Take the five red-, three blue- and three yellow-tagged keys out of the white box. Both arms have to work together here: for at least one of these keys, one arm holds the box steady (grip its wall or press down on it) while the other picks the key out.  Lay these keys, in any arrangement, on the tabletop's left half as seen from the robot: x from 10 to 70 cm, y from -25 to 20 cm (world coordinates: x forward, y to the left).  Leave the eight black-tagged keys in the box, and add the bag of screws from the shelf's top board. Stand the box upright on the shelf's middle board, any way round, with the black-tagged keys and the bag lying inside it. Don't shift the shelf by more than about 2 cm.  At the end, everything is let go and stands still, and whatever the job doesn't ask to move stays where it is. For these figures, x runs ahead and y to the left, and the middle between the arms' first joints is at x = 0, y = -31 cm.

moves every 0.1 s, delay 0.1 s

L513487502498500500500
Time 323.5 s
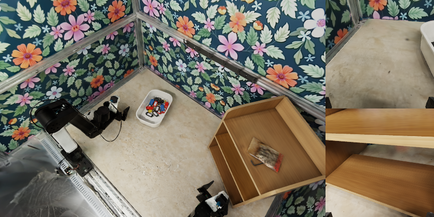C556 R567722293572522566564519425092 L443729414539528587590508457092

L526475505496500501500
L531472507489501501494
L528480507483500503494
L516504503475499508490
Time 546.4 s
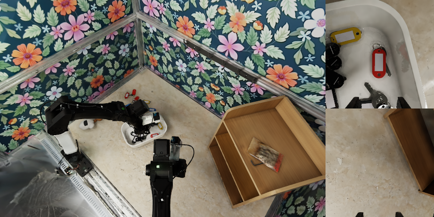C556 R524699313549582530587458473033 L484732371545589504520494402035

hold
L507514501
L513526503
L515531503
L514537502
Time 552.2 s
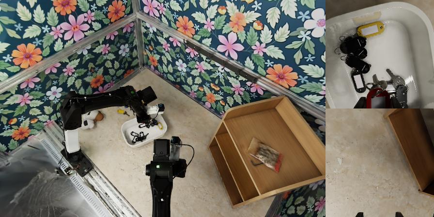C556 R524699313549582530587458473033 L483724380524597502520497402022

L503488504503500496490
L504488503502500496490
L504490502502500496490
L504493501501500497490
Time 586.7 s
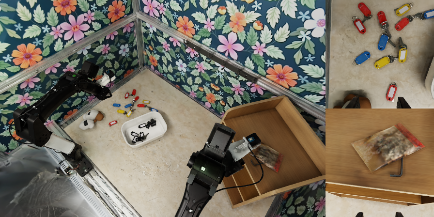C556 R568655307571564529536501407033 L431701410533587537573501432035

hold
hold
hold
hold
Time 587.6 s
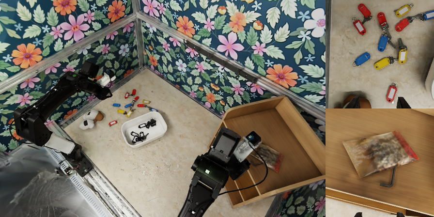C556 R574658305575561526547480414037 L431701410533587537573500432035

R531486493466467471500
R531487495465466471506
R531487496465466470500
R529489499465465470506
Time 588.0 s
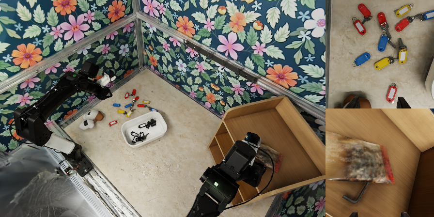C556 R585658300580552529558442442044 L431701410533587537573500432035

R527490500465465470500
R518495506466466471500
R511500512468467472500
R504505514471470474500
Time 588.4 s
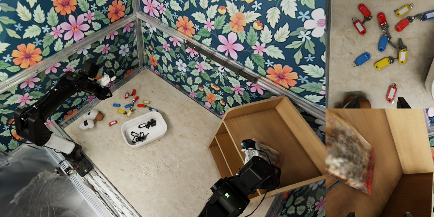C556 R595660297582544536552416483049 L431701410533587537573500432035

R503506514475472476500
R501504510483480482500
R501501507491487487500
R498501506496492493500
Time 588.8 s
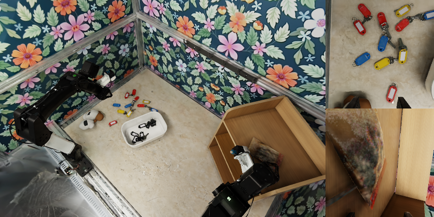C556 R597664300580539545536408515049 L431701410533587537573500432035

R497501504498495496500
R496501502499497498500
R496501501
R496501500
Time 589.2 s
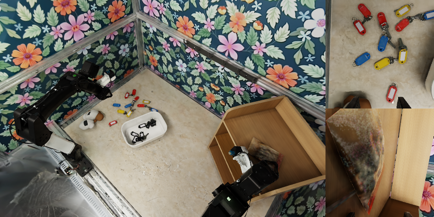C556 R597664301580536547532407518049 L431701410533587537573500432035

R496501500
R496501500
R497501500
hold
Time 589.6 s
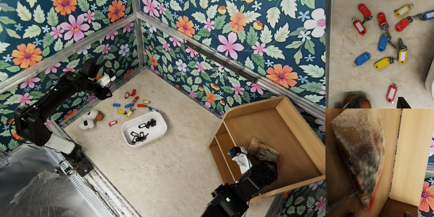C556 R596664301580536548531407518049 L431701410533587537573500432035

hold
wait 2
R500503500
R500504500
R500504500
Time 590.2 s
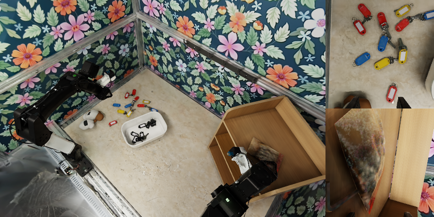C556 R596664301580535549530406518049 L431701410533587537573500432035

R500504500
R501504500
R501504500
R501504500
R500504500
R500504500
R500504500
R501504500
R501504500
R500504500
R500504500
R500504500
R501504499
R500503500
R500503500
R500503500
R500503499
R500503500
R500503500
R500503500
R500503499
R500503500
R500503500
R500503500
R503503501
R506503503
R509503505
R511502507
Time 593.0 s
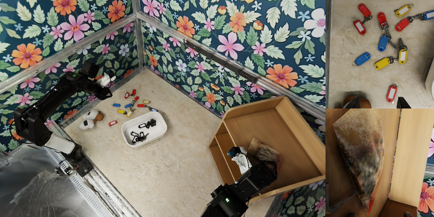C556 R597664301580535549530406518049 L431701410533587537573501432035

R512502507
R512502507
R513502507
R513502507
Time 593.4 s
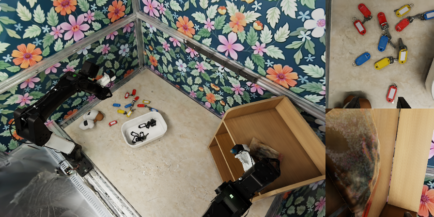C556 R600664304580535549530406518049 L431701410533587537573501432035

R509502505
R505502503
R503501501499500501475
R502499501499500501475
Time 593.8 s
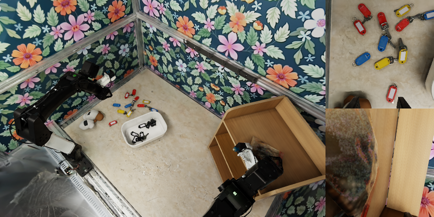C556 R602665305580536549530407518043 L431701410533587537573501432035

R502493501500499499462
R502487501501499498474
R502487500502500497491
R502487500502500497500
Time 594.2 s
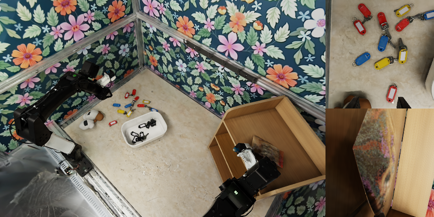C556 R602666305579539548533408520001 L431701410533587537573501432035

R501488500502500497500
R501488500502500497500
R501479500506500491500
R501470500509500485500
R501461500513500479500
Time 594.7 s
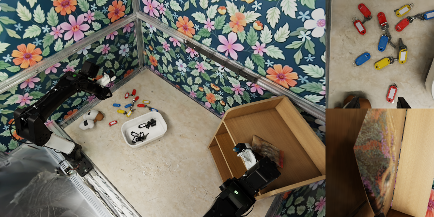C556 R602666305579537548532407519000 L431701410533587537573501432035

R500453499515500475500
R501457500513500479500
R501461500510500483500
R499464499508500487500
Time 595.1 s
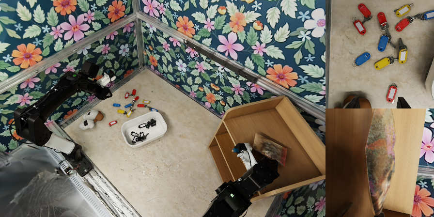C556 R603663305583524551521403512000 L431701410533587537573501432035

R499466499507500488500
R498466498507500489500
R498466498507500489500
R498468498507500490500
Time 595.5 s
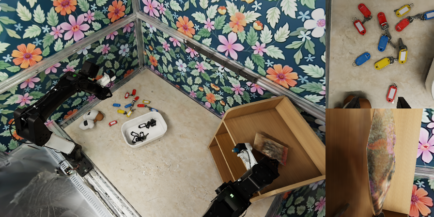C556 R603662306583522551519402512000 L431701410533587537573501432035

R498470498506500491500
R498475498505500492500
R499483499503500495500
R500492500502500497500
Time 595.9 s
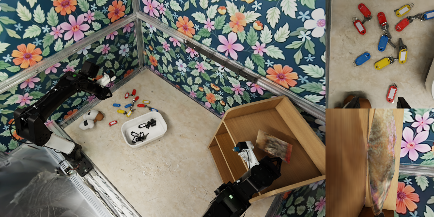C556 R603656305584514552512401507000 L431701410533587537573501432035

hold
hold
R500503500
R500503500
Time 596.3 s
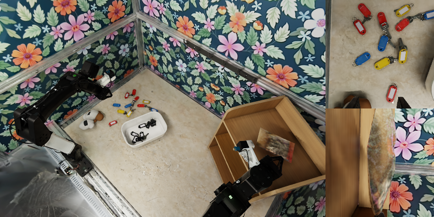C556 R603654305585511552509401506000 L431701410533587537573501432035

R500503500
R500503500
R500503500
R500503500
R500503500
R500503500
R500503500
R500502500
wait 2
R482502498
R463502496
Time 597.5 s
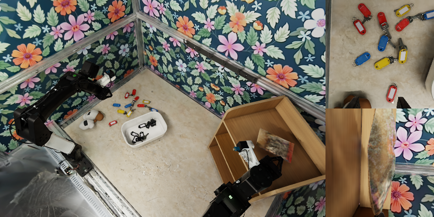C556 R602655305585511552510401506000 L431701410533587537573501432035

R447500493
R440493495
R442492493
R446498491
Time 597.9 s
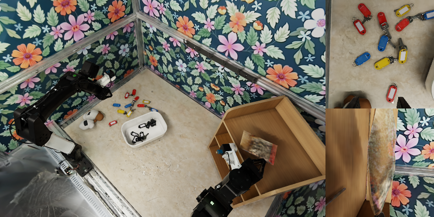C556 R585655304583511554509401507000 L431701410533587537573501432035

R449504490500504502500
R450507490500504503500
R449508492500504503500
R449510493500503503500
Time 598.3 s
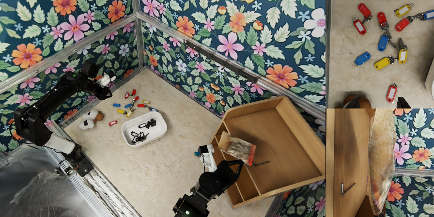C556 R566654302582510556508400506000 L431701410533587537573501432035

R451517503499500503500
R454524511498497503500
R460532525497493503500
R464536534497489503500
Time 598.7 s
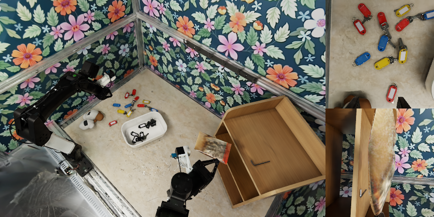C556 R547658305578512562508401509000 L431701410533587537573501432035

R466534541499486502500
R465530546501484502500
R461526549503482502500
R459523551504480502500
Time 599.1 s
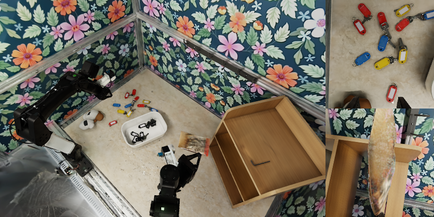C556 R536673317568519571509402518000 L431701410533587537573501432035

R457523552505479503500
R456523553505478503500
R455523553504477503500
R454523553504477502500
